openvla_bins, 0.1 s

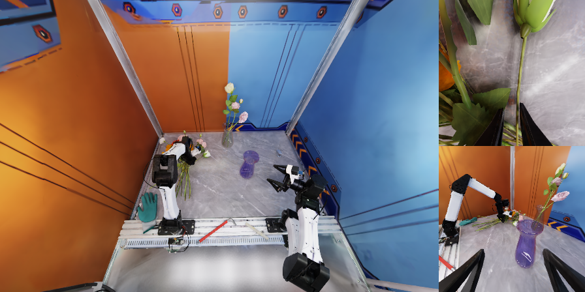R 277 141 694, -83 -41 38, 56 -65 52, 93. L -206 126 1006, 13 52 84, 75 50 -42, 24. Camera 878, -1 -64 -77

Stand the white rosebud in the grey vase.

128 128 128 128 128 128 255 128 128 128 128 128 128 64
